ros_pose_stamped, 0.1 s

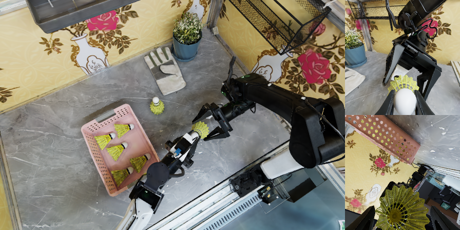R 245 -174 155, -4 96 -29, -81 -20 -55, 77. L 233 -132 184, 34 -94 -7, -94 -34 0, 28. Camera 155 -3 754, 29 -17 -94, -48 -88 1
right_pose: {position: {x: 0.2452, y: -0.1742, z: 0.1548}, orientation: {x: -0.720, y: 0.357, z: 0.284, w: 0.523}}
right_gripper: {position: 0.0770}
left_pose: {position: {x: 0.2335, y: -0.1324, z: 0.1845}, orientation: {x: 0.597, y: -0.420, z: 0.559, w: 0.393}}
left_gripper: {position: 0.0281}

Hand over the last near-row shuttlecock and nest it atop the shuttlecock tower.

right_pose: {position: {x: 0.2459, y: -0.1754, z: 0.1548}, orientation: {x: -0.722, y: 0.355, z: 0.280, w: 0.524}}
right_gripper: {position: 0.0774}
left_pose: {position: {x: 0.2334, y: -0.1324, z: 0.1845}, orientation: {x: 0.597, y: -0.420, z: 0.559, w: 0.393}}
left_gripper: {position: 0.0233}
